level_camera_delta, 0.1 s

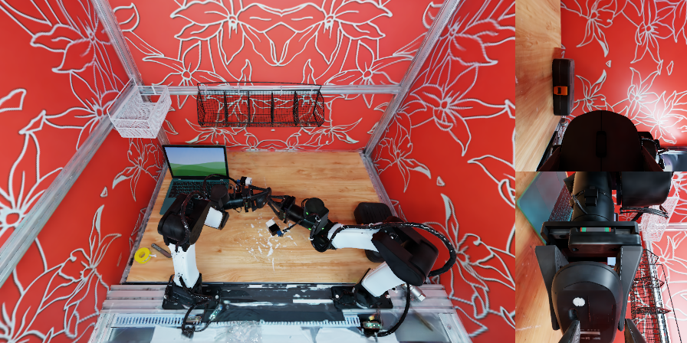R 49 687 433, -83 8 56, -6 -100 5, 33. L 27 704 467, 99 -4 17, -5 -100 6, 58. Camera 870, 0 76 65, 100 0 0

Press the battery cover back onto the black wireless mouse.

R497500494499500500472 L499501502500499500459
